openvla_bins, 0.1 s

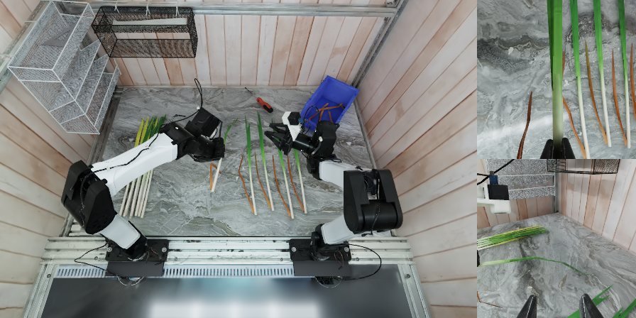R 110 -99 852, -86 -40 31, 50 -74 44, 32. L -63 -16 860, 38 17 91, 92 -14 -37, 8. Camera 895, 1 -48 -88

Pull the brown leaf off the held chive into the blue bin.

108 134 129 129 119 116 85 119 114 121 122 148 125 14
